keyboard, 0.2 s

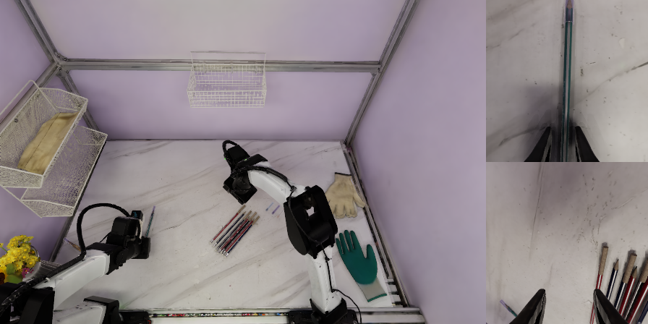R -16 824 515, -21 96 20, 75 29 -60, 46. L -335 891 353, 0 89 46, 100 1 -2, 19. Camera 906, 1 78 63, 100 -1 0

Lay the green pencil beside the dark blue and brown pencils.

L> f4 s2 k1
